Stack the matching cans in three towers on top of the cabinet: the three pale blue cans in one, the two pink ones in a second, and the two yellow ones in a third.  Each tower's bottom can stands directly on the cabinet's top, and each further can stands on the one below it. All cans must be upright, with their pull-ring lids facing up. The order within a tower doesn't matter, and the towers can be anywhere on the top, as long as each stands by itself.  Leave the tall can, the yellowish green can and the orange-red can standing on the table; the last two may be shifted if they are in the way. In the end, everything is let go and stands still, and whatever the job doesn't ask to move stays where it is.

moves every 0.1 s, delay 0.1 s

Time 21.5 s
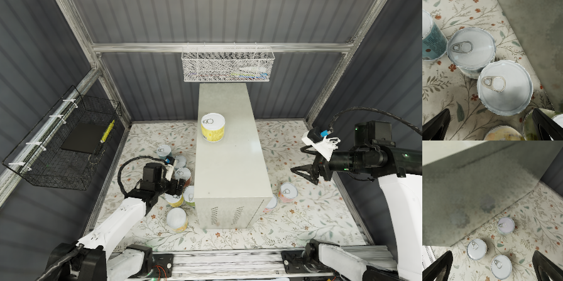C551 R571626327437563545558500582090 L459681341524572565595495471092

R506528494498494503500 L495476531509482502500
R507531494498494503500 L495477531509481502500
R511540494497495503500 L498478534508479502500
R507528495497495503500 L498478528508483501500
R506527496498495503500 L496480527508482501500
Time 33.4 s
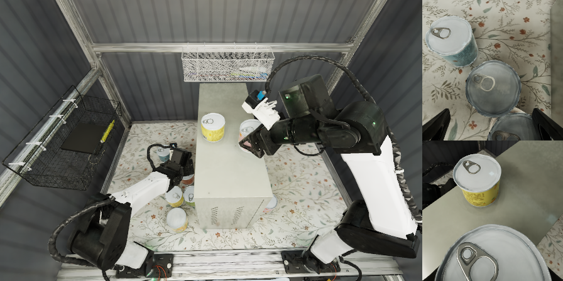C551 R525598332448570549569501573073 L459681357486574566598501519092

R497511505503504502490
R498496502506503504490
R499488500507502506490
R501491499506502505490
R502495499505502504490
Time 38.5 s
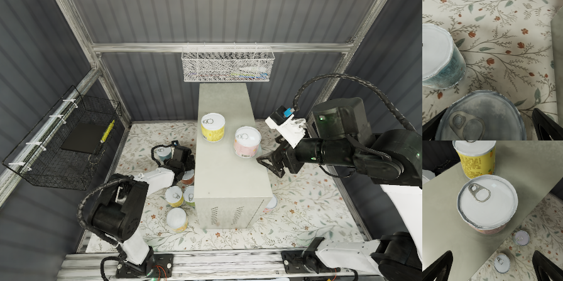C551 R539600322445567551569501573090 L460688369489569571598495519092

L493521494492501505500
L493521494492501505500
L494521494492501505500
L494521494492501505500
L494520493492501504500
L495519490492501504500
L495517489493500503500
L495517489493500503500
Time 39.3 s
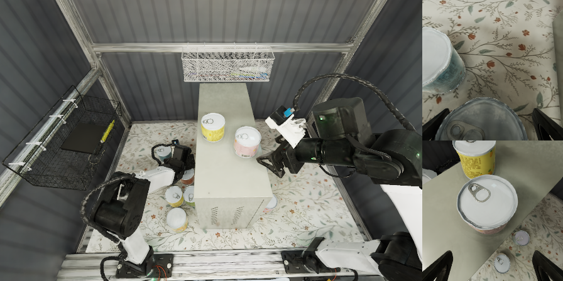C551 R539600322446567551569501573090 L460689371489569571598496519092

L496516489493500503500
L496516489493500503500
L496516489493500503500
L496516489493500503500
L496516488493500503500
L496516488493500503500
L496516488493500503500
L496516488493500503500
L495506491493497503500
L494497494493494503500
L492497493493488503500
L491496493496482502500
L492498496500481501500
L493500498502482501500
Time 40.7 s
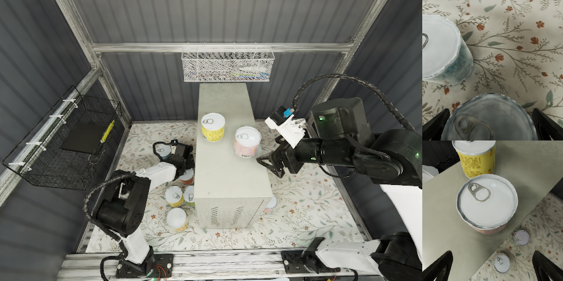C551 R539600322446567551569501573090 L457690369479575562595501530092

L495500499503487500500
L497499500503491500500
L498498500502494500500
L498498500502496501500
L499498501502497501500
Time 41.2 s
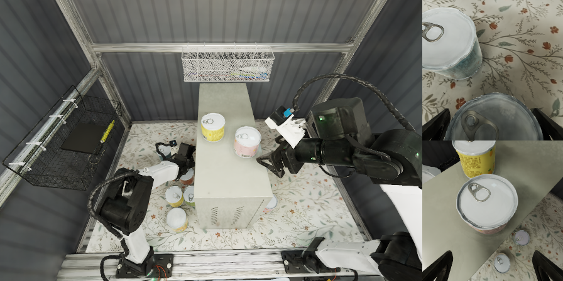C551 R539600322446567551569501573090 L457690368474575561592500539092

L499498501502497501500
L499498501502498501500
L500498501
L500498501
hold
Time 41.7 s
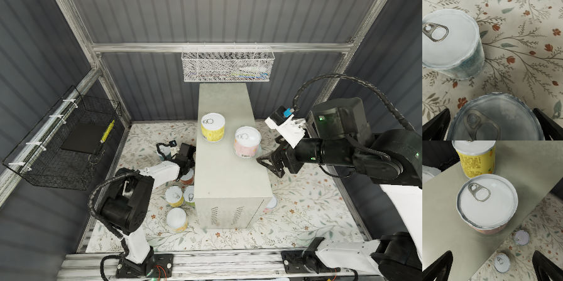C551 R539600322446567551569501573090 L456690368472574561591501541092

hold
hold
L500499501500500499460
L500500501500500499460
L500500500500500500460
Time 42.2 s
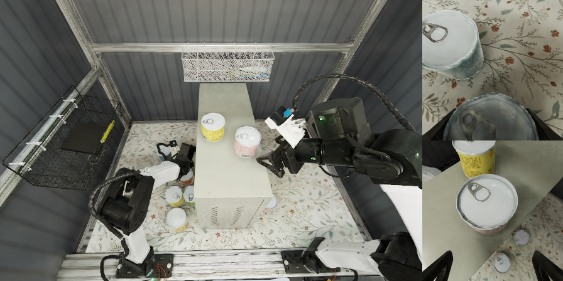C551 R539600322446567551569501573090 L457690368472573562591500541073

L502499500500501499460
L502500500500501499460
R514497494501498501500 L498488501500503500490
R527495488501496502500 L496476501501505500490
R527494485501494502500 L496473501501506500490
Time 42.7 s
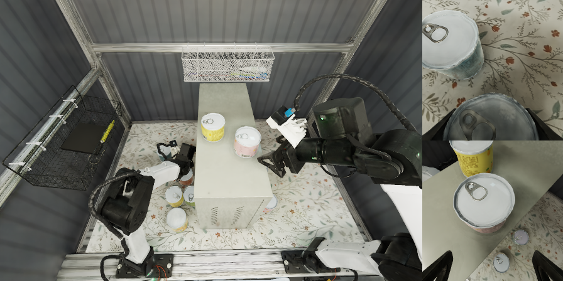C551 R543599323446566553570500571090 L456690368472574562592502540073

R526502479501490503500 L494459501503508499490
R524513478500486502500 L494446504505510498490
R523520481498486501500 L497437508508510497490
R516523483500483503500 L500425511513511495490
R509530484500480504500 L505417514516512494490
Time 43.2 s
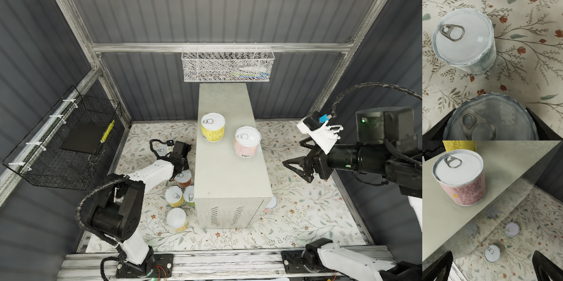C551 R558602319443563553568500573090 L451685362474579555595510530073

R501524486499483504500 L507425518517510493490
R500521486501482505500 L508421519518510493490
R495511487502485505500 L508434520517508493490
R499523489501487505500 L508428515517509493490
R496530488501485505500 L508420513519510493490
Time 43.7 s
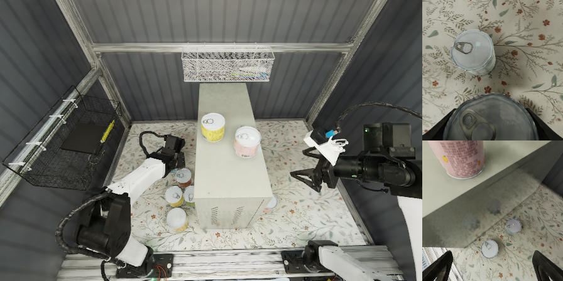C551 R563613317437561547560500580090 L451675361481580556598510520073

R496523490500488505500 L508424515520508493490
R497524494502488506500 L508418514521509492490
R494511495503489506500 L508430516519506493490
R495510494501491505500 L508436515518505493490
R494515494502491506500 L509430512519507493490
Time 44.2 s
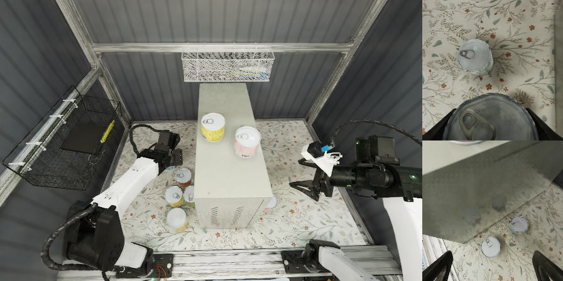C551 R565623316432560542553500585090 L451665359486580558599508512073

R496528495501490507500 L510420507520510492490
R495525494499492506500 L509421509521508492490
R494509496500493506500 L508428513522505492490
R494510496502492506500 L509429510520507493490
R494513495500493507500 L509435509518506493490
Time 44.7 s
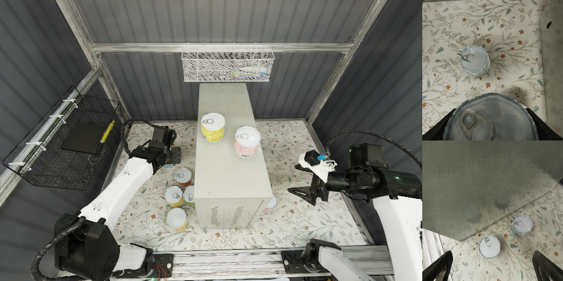C551 R566631316429558540548499588090 L452657357492580560600507505073

R495527494499492507500 L510423506520509492490
R494516494499493507500 L509426508521507492490
R495522495500492507500 L509420504522509492490
R494511495500493507500 L509429506521507492490
R494523495499492508500 L510424503520508492490
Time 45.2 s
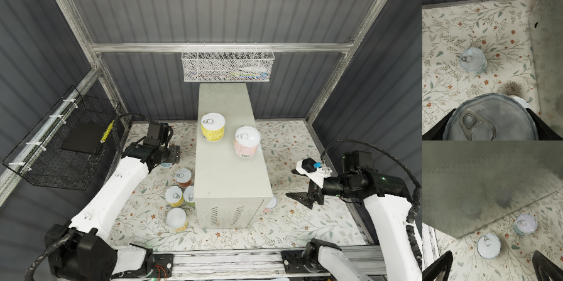C551 R567642316426557536543499590090 L453649354498580561600506496073

R494517496499493508500 L509428504520507492490
R494526495499493509500 L511421500521509492490
R494515496499494508500 L509429502521507493490
R494522495499493508500 L511423498521509492490
R495527496499493509500 L512419495521511492490
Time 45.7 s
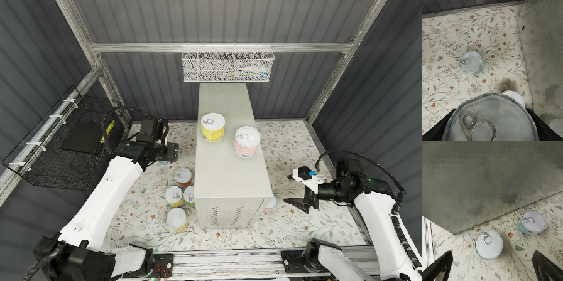C551 R567651316423555533538498592090 L454641351503579561599504490073

R494522495498494509500 L511425497521509492490
R494513495498495508500 L509431499521507492490
R493513497500494508500 L511430495520509492490
R494526495499494510500 L514423492520511492490
R494523493497495510500 L513426495521509492490
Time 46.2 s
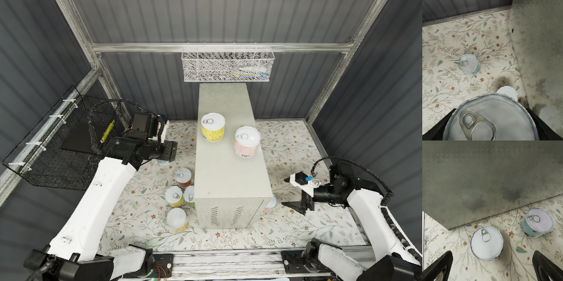C551 R568663316420553528532498595090 L456630347510578561598503480073

R495525494498495509500 L514425492521511492490
R494512496500495508500 L512436493519509492490
R494520495498495510500 L516430489520511491490
R494521495498495510500 L517427488520512491490
R493522494498495510500 L518426486521513491490
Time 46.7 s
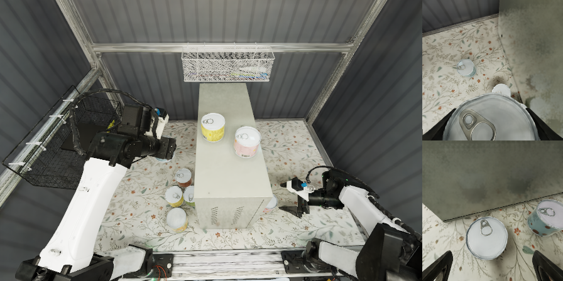C551 R569675316417551524527498596090 L458620343517576562596502472073

R493518494498496509500 L518429487520512491490
R493507495498497509500 L518439489518511492490
R493499495498499508500 L517444491517510492490
R493494494497500508500 L517449494517509492490
R492493493495500509500 L515452496517508492490
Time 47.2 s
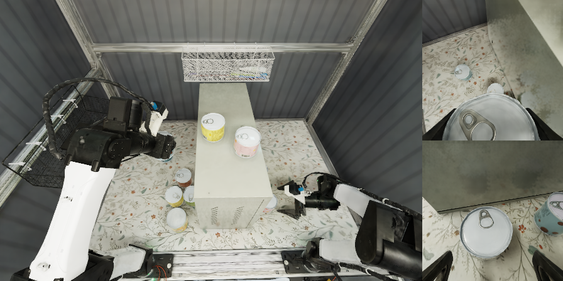C551 R569681317416550522523495597090 L461611338523574563593501464073

R492493491494500509500 L515452497518507491490
R492493491493501509500 L514450498518507491490
R493494491493501508500 L514449498519506491490
R494495492493501506500 L514448498519507491490
R496497493494500504500 L513452499518506491490
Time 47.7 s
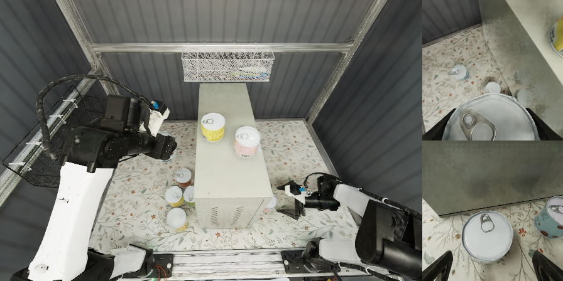C551 R567679316414546522523497597090 L463608335527574562592501460073

R498499495496500503500 L512454501518505491490
R499500497 L511456502518504491490
L511457503518504491490
L510457503518504491490
L510457503518504491490
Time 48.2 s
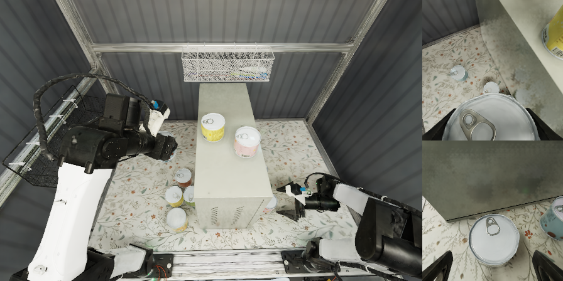C551 R567679314412544520523502597090 L463607335528574562591500459073

L509459504518503492490
L507463504516502494490
L505471505513501495490
L503481508509500497490
L502491509505500498490
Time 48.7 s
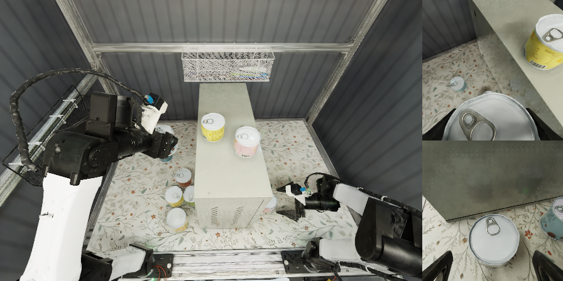C551 R567679314412544520523502597090 L465598334535563569589500455073

L501497509
L501499507
L501501505
L500503504
L499503502
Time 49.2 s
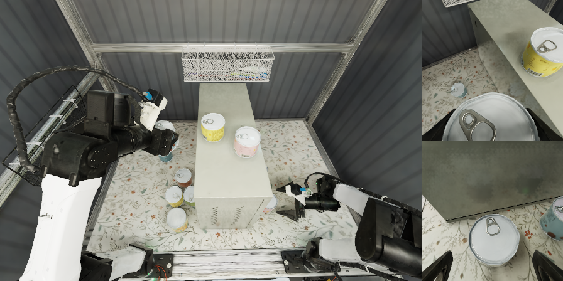C551 R567679314412544520523502597090 L466596335536561571589500455073

L500502501
hold
hold
L511495491499504501490
L522489483499508501490
L522489482499507501490
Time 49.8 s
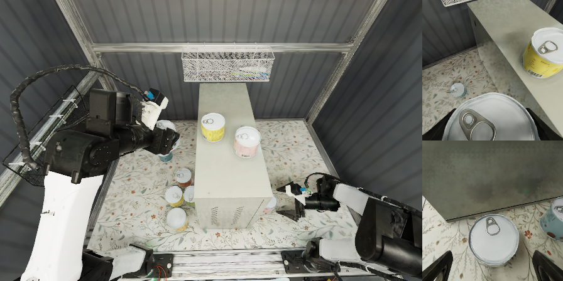C551 R567679315412544520523501597090 L470594335539560570587501451073

L521491478497507501490
L520493476496507502490
L525492475495508503490
L519497479495506503490
L518501478496505503490
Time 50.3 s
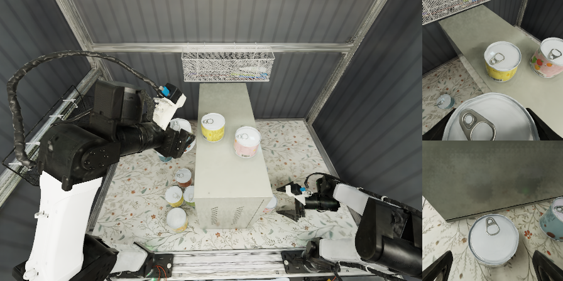C551 R567679315412544520523501597090 L483586326552558563578500437073

L520504476497506503490
L525501474499508502490
L528505475501509500490
L527512478502508499490
L526516481502506499490
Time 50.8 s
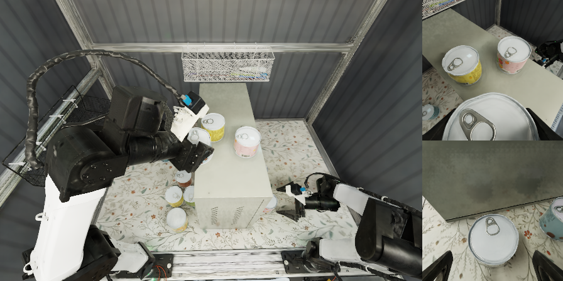C551 R567679315412544520523501597090 L496589315560560553566499425073

L526509483499506503490
L525502487497505506490
L517501494496502507490
L508518496494500512490
L498529495492499514490
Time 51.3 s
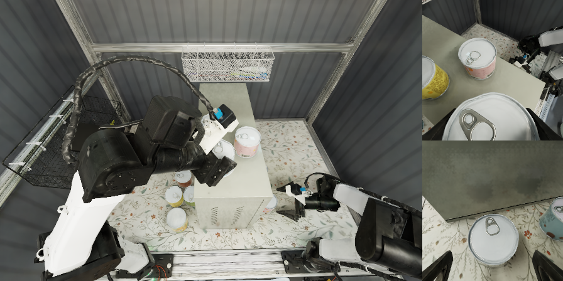C551 R567679315412544520523501597090 L508589310565562544557499418073

L495528494493498514490
L494521495495498510490
L493517497497498508490
L492516498498498506490
L492518499498498506490
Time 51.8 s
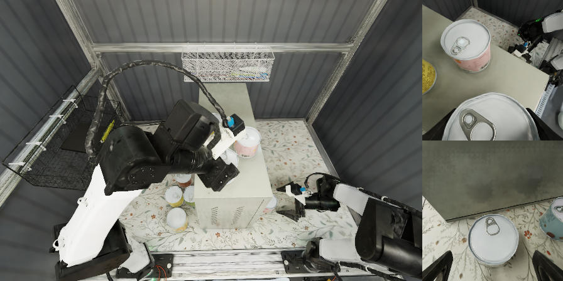C551 R567679315412544520523501597090 L510597308559571539556499417073

L492515498499498504490
L492508498501498502490
L491505498
L492503498
L492502499
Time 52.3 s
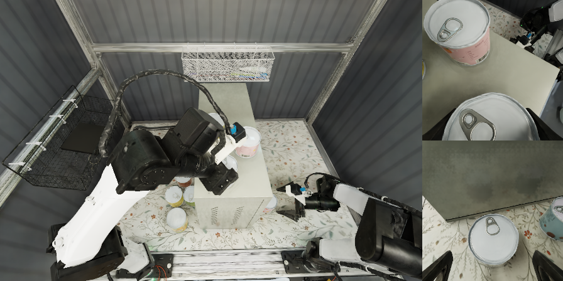C551 R567679315412544520523501597090 L510602308556574537556498417073

L493500499
L493500499501498501490
L492501499501498502490
L492501499501498502490
L492501498
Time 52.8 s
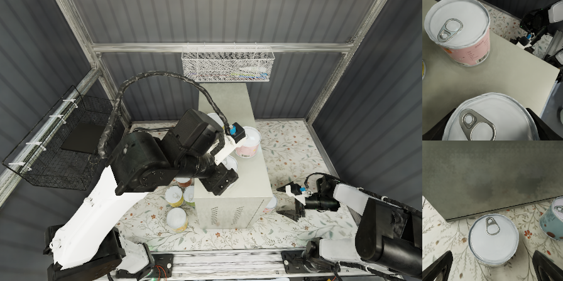C551 R567679315412544520523501597090 L510602308557573538556499417073

L493501498
L495502499
L497503499
L499504500
L499503500
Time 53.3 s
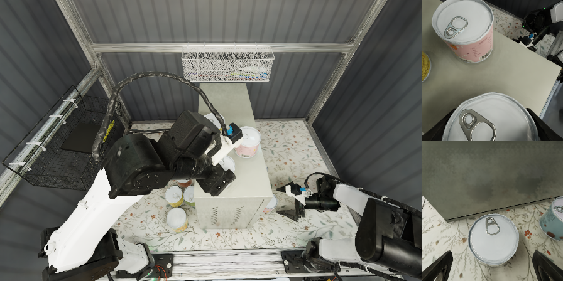C551 R567679315412544520523501597090 L508601308556573539558500418073

L500502500
hold
hold
hold
hold
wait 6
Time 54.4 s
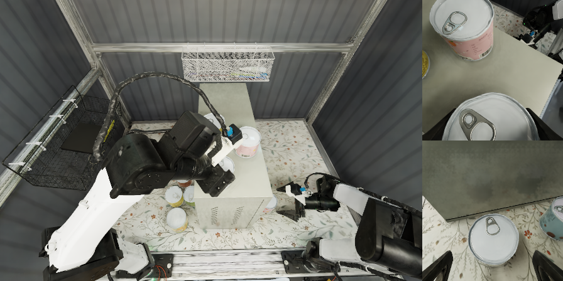C551 R567679315412544520523501597090 L508602308555574539558500418073

hold
hold
L500499500500500500519
L500499500500500500519
L500500499500500500517
L500504499
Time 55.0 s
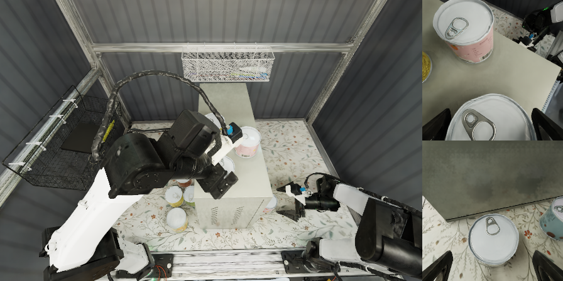C551 R567679315412544520523501597090 L508601308556573540558500418091

L499507499
L499507499
R503512503502500499500 L491505494
R506523506504500498500 L483503488
R504529507504500498500 L471499480500501501500
R500529507504500498500 L461494473
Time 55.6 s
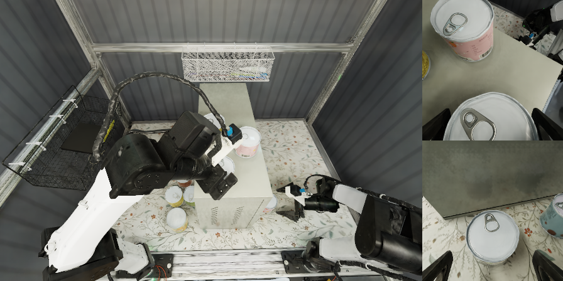C551 R567684315413544521524501597090 L506602307555574539558500418091

R499519507505500498500 L467493477
R496513508504500499500 L468495479500502500500
R492509508 L471502481499502501500
R491507506 L477506485499503502500
R490506505 L484504489499502502500
